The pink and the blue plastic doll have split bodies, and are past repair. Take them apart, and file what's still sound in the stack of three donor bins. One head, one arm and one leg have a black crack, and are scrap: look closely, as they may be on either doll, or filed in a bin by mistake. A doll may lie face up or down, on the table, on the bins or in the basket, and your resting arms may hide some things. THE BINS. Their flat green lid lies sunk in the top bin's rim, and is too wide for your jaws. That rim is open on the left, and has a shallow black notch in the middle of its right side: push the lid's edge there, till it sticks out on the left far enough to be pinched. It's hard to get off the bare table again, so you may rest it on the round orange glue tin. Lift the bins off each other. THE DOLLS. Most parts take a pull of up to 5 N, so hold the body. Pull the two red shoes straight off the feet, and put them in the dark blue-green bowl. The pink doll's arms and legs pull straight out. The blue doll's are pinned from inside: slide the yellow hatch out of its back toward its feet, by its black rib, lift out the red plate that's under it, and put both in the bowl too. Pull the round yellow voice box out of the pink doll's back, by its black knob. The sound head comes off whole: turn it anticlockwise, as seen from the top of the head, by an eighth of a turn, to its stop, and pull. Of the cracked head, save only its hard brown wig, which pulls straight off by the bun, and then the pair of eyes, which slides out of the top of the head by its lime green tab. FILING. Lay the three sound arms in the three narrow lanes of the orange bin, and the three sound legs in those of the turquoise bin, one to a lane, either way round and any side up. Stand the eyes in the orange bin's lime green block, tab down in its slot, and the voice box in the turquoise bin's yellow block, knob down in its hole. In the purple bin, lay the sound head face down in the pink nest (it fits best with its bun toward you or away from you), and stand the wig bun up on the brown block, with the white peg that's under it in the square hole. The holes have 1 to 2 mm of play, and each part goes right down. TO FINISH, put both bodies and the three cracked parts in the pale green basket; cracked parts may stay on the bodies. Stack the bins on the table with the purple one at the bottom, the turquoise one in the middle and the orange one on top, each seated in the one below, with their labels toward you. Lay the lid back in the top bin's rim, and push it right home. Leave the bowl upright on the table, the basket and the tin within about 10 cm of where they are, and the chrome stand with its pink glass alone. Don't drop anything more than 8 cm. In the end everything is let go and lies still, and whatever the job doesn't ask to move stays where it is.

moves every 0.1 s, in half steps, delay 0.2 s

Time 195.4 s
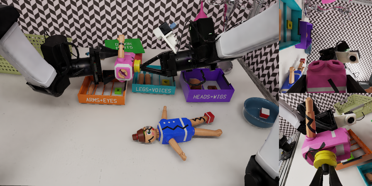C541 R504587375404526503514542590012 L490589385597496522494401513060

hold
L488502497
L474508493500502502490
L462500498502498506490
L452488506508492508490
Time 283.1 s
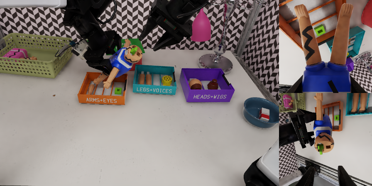C541 R506561364444580520581558496040 L484591382543588519530466589060

R491482516504498506500
R491484516504500506500
R493488512
R496492508
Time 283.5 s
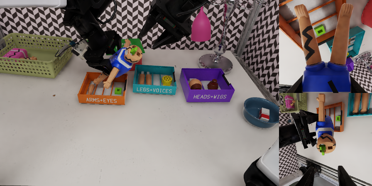C541 R505560365442579520580559497040 L484591382543588519530466589060

R498496504
hold
hold
hold
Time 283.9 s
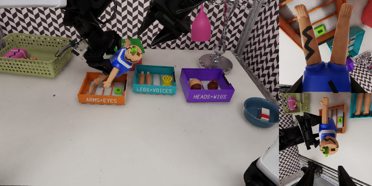C541 R505559366441578521580561497040 L484591382543588519530466589060

hold
R492510506500500504500
R484518509502502508500
R477532511500502508500
R474544507
R472540503498500502500
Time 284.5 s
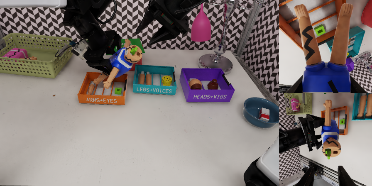C541 R503561367439576522578563497040 L484591382543588519530466589060

R470540503
R474540497496498498500
R480538495494498498500
R488530495
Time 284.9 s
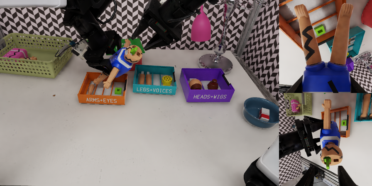C541 R500565369438575522577564497040 L484591382543588519530466589060

R492524494
R494520492
R496520490
R496522490496498496500
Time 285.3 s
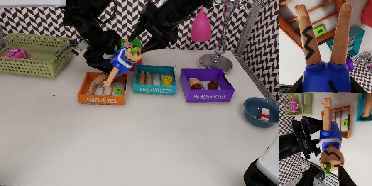C541 R499566370438575522576565497040 L484591382543588519530466589060

R498518490
R500512494
R500504500
hold
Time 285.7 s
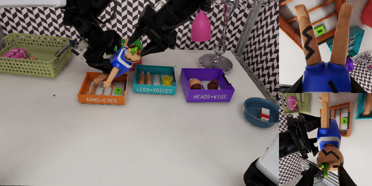C541 R498568368438576520577564496040 L484591382543588519530466589060

hold
hold
R502500502500502498460
R502500502500502498460
R500500500500500500484
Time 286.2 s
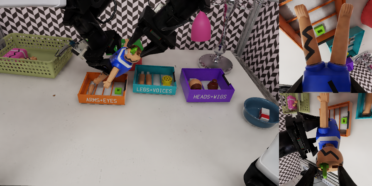C541 R498569368439576520577563496017 L484591382543588519530466589060

R504500498
R504500498
R504500498
R504500500
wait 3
R500498496 L498504500498500502490
R500498496 L494506500
R502496494 L488510501498498506490
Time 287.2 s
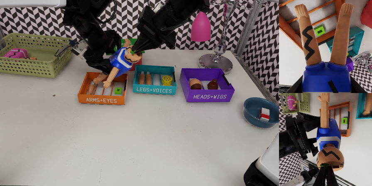C541 R498569368439576520577563496005 L484591382542589519530466589060

R502494494 L484514503498496508490
R502492492 L480518505497496512490
R504488490498500502496 L474522507497494514490
R504486490 L470526509497492516490
R504484490 L467528511499492516490
R503482488 L467528511497492516490
R502482490 L469530511497492514490
R500482490 L472528509497494514490
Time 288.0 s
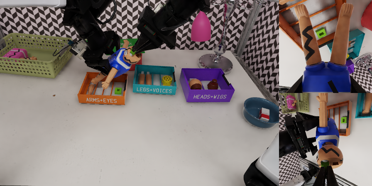C541 R498568367439577519578563496005 L482591382539590520530467589060

R500484492 L476528509497494512490
R500484492 L476528507495494512490
R502484492 L478526507496494510490
R500484492 L478526507496494510490
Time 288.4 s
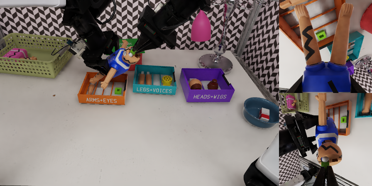C541 R498568367439577519578563496005 L482592382538590521530467590060

R500486494 L478526507496496510490
R500486494 L482526505496496510490
R500488496 L488524501496498508490
R496486500506498506496 L500522496496500506490
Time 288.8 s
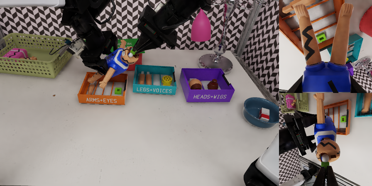C541 R499568366440578518578562495005 L479592384535591522528467590060

R496486502506498506496 L504518492496502502490
R496492504504498504496 L504512492
R494500506 L504506492
R496502506 L504502494
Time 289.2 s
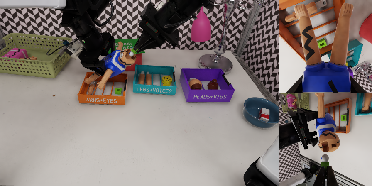C541 R499566365438576518577563495005 L478595384533592521528469591060

R496504506 L506500496
R498504504 L506500496
R498506502 L506498498
R500508502 L506498498
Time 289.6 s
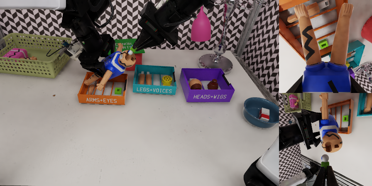C541 R498565366437575519576564496005 L477595384533592521528470591060

R500508500 L504496500
R500508500 L502496500
R500508500 L502496502
R500508500 L502496502
R500508500 L502496502
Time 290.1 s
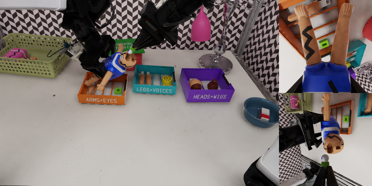C541 R498565366437575519576565497005 L478595383533592520528470591060

R500508500 L500496502
R500506500 L500496502
R500506500
R502506500
R502504500
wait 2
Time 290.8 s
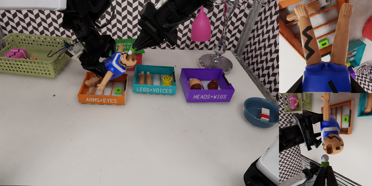C541 R498566366437576519577564497005 L478595383533592520528470591060

R514500491498496498496 L494492496498502502490
R527498483496494498496 L486486489496502502490
R551484484 L478468489
R571468487498500500496 L472450491
R568458491502502502496 L464432496500500504490
R555448488506502504496 L456424500504498506490
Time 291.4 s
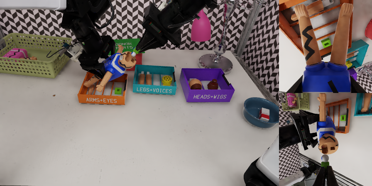C541 R504567367439577516578563496005 L477594382533593517529472592060

R529450485508500504496 L453430482507500516490
R515456487508498504496 L454440464509502526490
R507462488506498504496 L463468430510508542490
R506464490506498506496 L478490409512512555490
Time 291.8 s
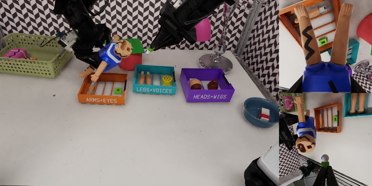C541 R510565366439578517578562495005 L473586382529594520529472591060

R504462492506500506496 L493526386511518565490
R504464494506500506496 L494556376509520572490
R504468494506500504496 L489578381509518576490
R504478496 L487582391510516579490
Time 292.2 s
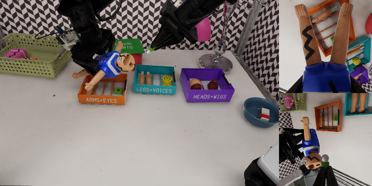C541 R510563366438577517578563495005 L477589365509597522548477585060

R502492496 L486572413515514571490
L485572429515512567490
R500504500 L480572453511508557490
R500504502 L477566469512506549490
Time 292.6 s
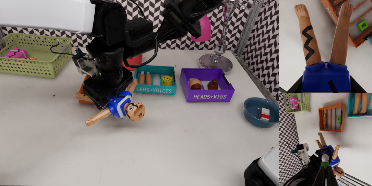C541 R510560365437576519576564497005 L483601346486596526564489576060

R500504502 L466558488510502539490
R500504502 L460554502511500531490
R500504502 L456552508509500526490
R500504502 L454550508507500526490
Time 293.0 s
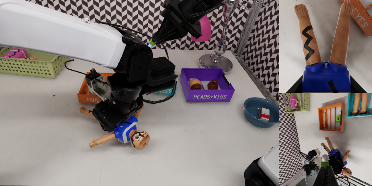C541 R511560365437576518577564497005 L485611341476593527567496574060

R500504502 L458540506507500524490
R500504502 L458530506507500524490
R500504502 L458518508507500524490
L458510508505502524490
